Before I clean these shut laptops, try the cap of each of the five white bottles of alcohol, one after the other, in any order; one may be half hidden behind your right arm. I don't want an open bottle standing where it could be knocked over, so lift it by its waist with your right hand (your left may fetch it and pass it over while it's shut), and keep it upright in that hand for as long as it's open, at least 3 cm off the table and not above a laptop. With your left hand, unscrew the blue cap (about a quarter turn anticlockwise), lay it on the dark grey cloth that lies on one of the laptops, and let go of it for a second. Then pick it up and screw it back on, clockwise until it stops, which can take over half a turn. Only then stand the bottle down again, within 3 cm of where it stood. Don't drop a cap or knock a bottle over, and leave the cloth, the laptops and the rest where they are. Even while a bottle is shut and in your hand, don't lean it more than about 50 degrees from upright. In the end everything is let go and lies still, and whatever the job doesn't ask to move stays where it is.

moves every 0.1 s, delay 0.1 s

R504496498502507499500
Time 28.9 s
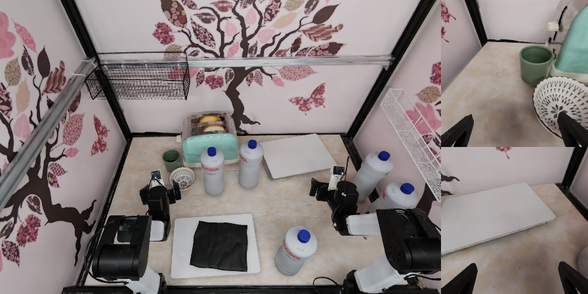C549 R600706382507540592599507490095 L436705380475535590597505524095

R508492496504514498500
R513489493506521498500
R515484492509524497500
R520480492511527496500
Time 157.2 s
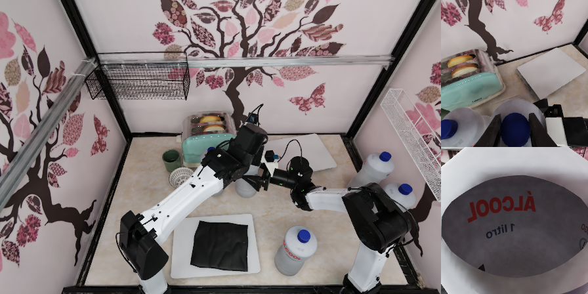C549 R518678378409505540541503591078 L521647381517553583597506477030

R502488500503512503490 L501480496503483496490
R502486499503507503490 L502478495502491496490
R502481498505504504490 L496478496501495498490
R502477497506502504490 L490476501501495500490
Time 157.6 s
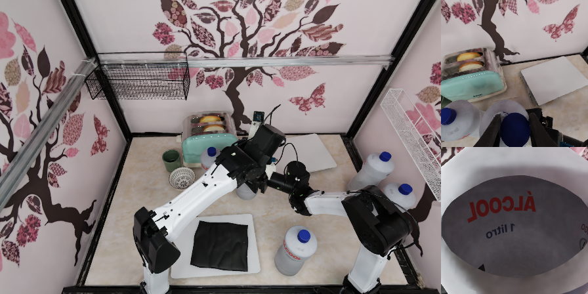C549 R518681379413509548549505587078 L525642379511551585599501486030

R501476496507501505490 L488479498501495501490
R501475495507500505490 L488482493501495502490
R500475495508500505490 L488491486500496503490
R499476495508499505490 L488494483501496503490
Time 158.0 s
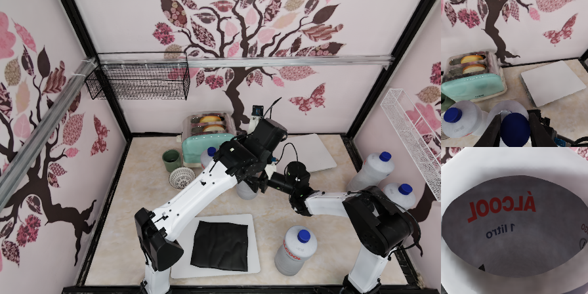C549 R519681379414509550551506586078 L524638378510551586599500488030

R499481497507499504490 L489494481501497502490
R500489499505500502490 L486492482502497501490
R500496500 L484487484503496500490
L483484486504496499490
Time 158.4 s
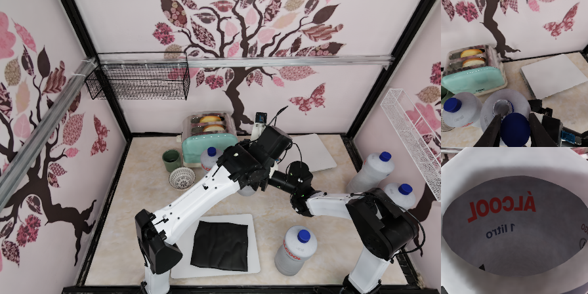C549 R519675378414503550550502586078 L525640373509553584599503488030

L485485488504496499490
L485487489503497500490
L486486489503497500490
L486486491503497500490
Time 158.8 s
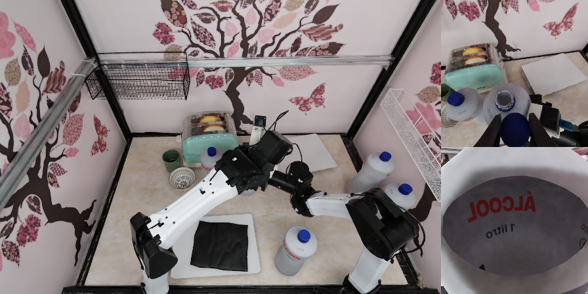C549 R519675378414502550550502586078 L524640370509552585599503488030

L486486493503497499490
L486486495503496500490
L486486497503496500490
L487486497503497500490
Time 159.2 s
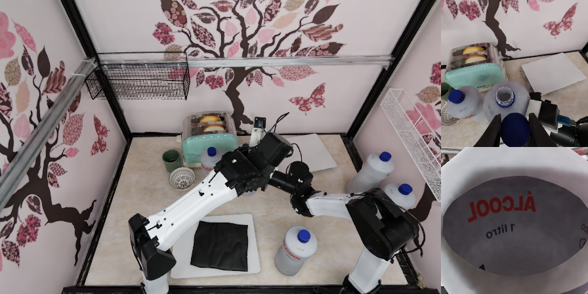C549 R519675378414502550550502586078 L524640368508552585599502489030

L488486497503497500490
L489486497503498499490
L492488498503498499490
L495492499
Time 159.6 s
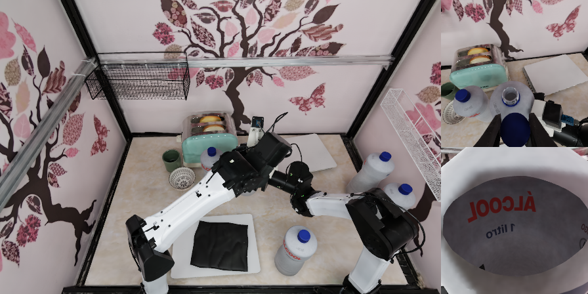C549 R519675378414502550550501586078 L521637368507550586600502491030

L499498501
L502502501
L502502501
L502502501
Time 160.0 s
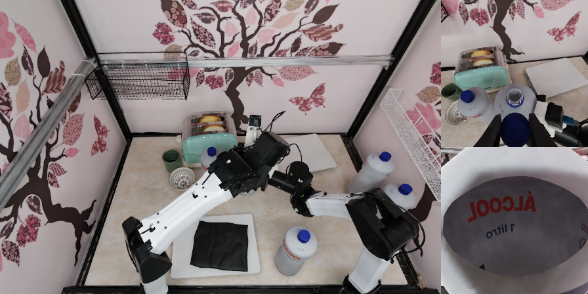C549 R519675378414503550550502586078 L520636368506549587600502492030

L502502501
L502502501
L502502501
L502502501
L502502501
L502502501
L500514492
L497526484499501500490
L494535477
L491529475
L490522477503500494490
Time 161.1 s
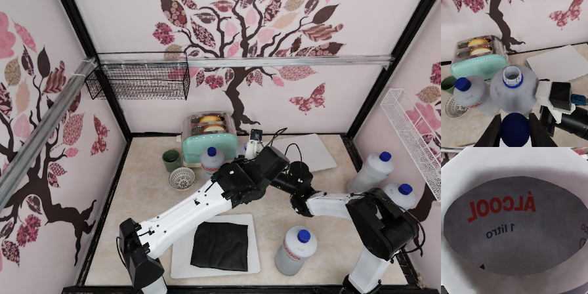C549 R519675378414503550550502586078 L519649361505554584599507489030

L489521478504499494490
L492513486504499494490
L493516487504499495490
L492520486504499495490
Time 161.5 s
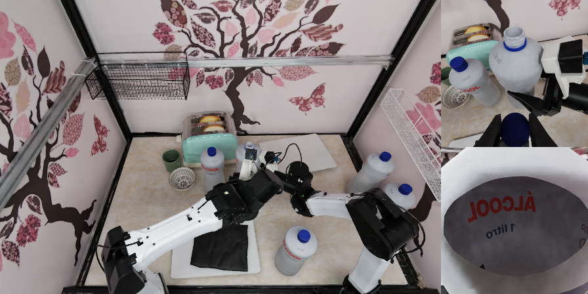C549 R519675378414503550550502586078 L517657355508553585599506488030

L489529481503500496490
L491519486503499496490
L491518488503499495490
L491520487503499495490
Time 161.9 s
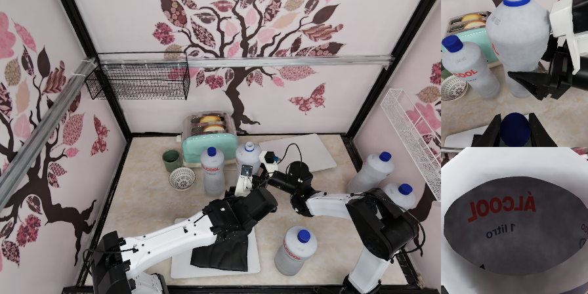C549 R519675378414503550550502586078 L514667349509552585599506486030

L487529482503500496490
L490521487503500496490
L491520488503500496490
L491521488503500495490
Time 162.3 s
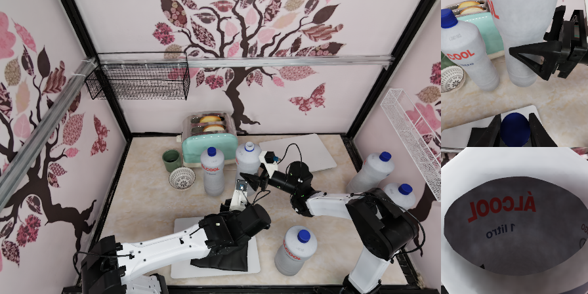C549 R519675378414503550550502586078 L511677344511552585599506484030

L488530483502500496490
L489523488502500497490
L490522489502499496490
L489524488503500495490
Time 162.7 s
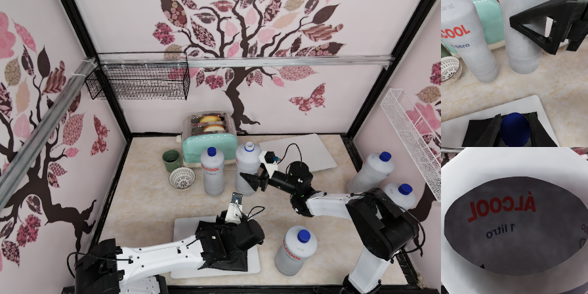C549 R519675378414503550550502586078 L508687339513552584598505482030

L487531484503500496490
L489524489502500497490
L491522491502499496490
L490524490503499495490
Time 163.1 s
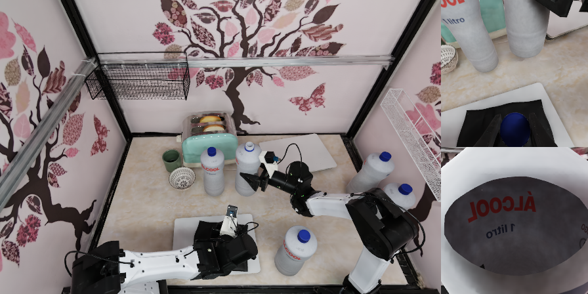C549 R519675378414503550550502586078 L505696334515552584598505480030

L486533486502501496490
L489524490502500497490
L491521493502499496490
L494519494503499495490
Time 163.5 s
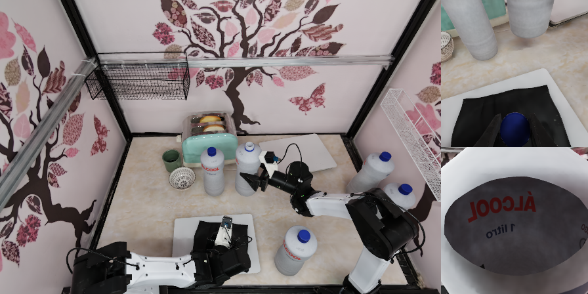C549 R519675378414503550550502586078 L502706330517551584597504478030

L490526493502500497490
L491520495
L495514498
L497511498502499497490
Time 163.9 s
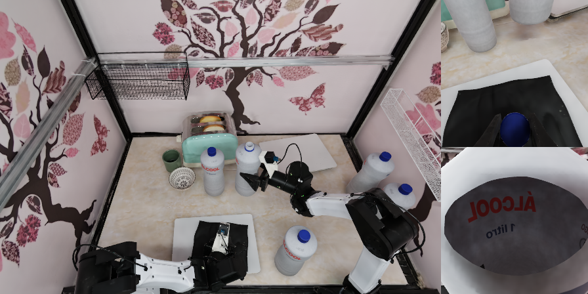C549 R519675378414503550550502586078 L500712328519551584597503476030

L494515498
L492515498
L494510499
L495508500
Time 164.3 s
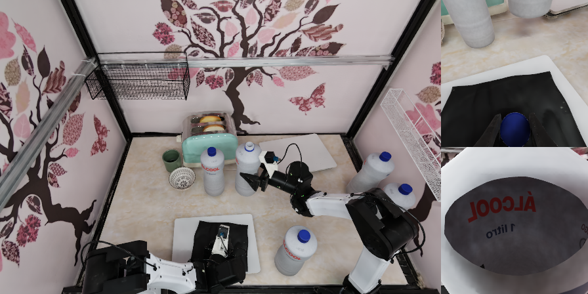C549 R519675378414503550550502586078 L500716327520550584597502476030

L495509500
L493511500
L493512500
L493509500
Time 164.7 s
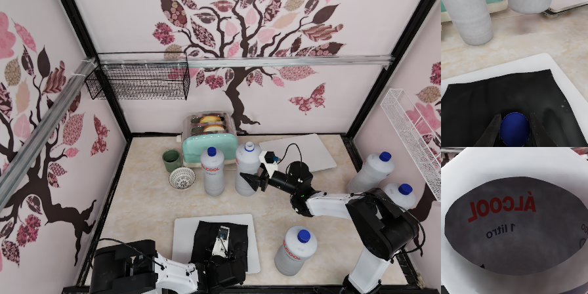C549 R519675378414503550550502586078 L500719327520550584597501476030

L494506500
L493503500
L493503500
L492503500
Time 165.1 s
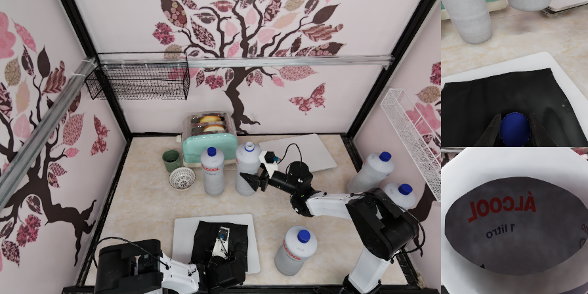C549 R519675378414503550550502586078 L500719327520550584597500476030

L492504500
L493503500
L496502500
L498501500
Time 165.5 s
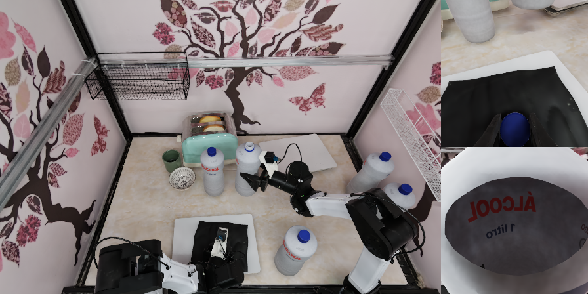C549 R519675378414503550550502586078 L498720327519549585597502477030

hold
hold
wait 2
L500500500500500501521
L500500500500500501521
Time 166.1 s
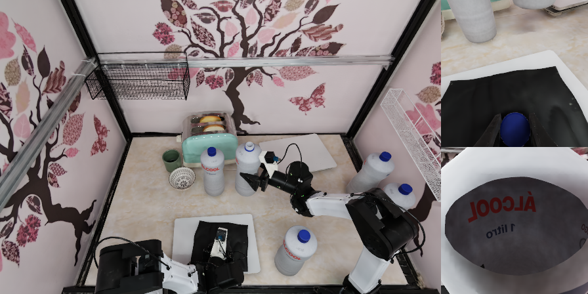C549 R519675378414503550550502586078 L498720327519549585597502478031

L500500500500500501518
hold
hold
hold
hold
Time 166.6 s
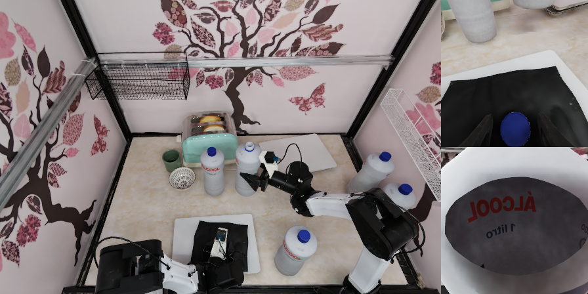C549 R519675378414503550550502586078 L498720327518549585597502478050

hold
hold
hold
L502499500
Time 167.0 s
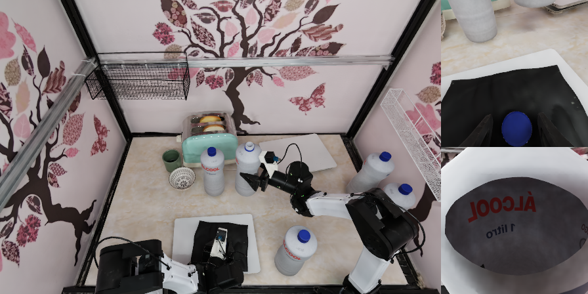C549 R519675378414503550550502586078 L498721327518550585597503478050

L502499500
L502499500
L501499501
L501499500
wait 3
L500499500500500499460
L500499500500500499460
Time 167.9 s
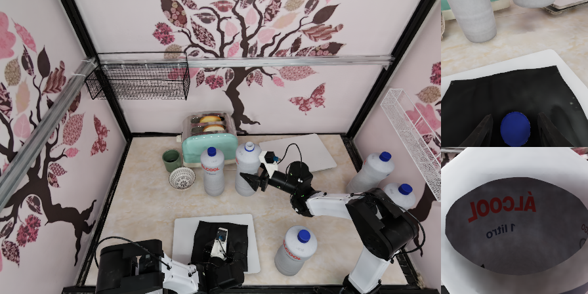C549 R519675378414503550550502586078 L498720327518549585597503478031

L500500500500500499469
L500500500500500500471
L500500500500500500471
L500500500500500500471
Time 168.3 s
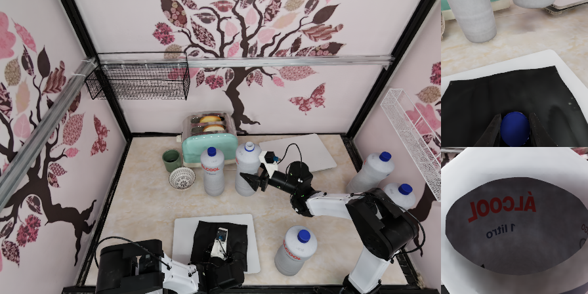C549 R519675378414503550550502586078 L498720327518549585597503478030

L500495500
L500491500
L502475503
L505461506
L508448513499498501490
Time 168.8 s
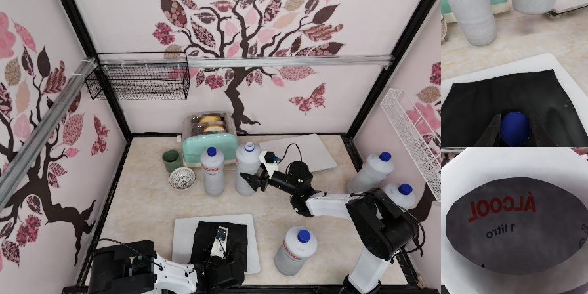C549 R519675378414503550550502586078 L500713327520548585597499478030

L508445518499498504490
L507447521498498508490
L506451521496499509490
L507451522496500509490
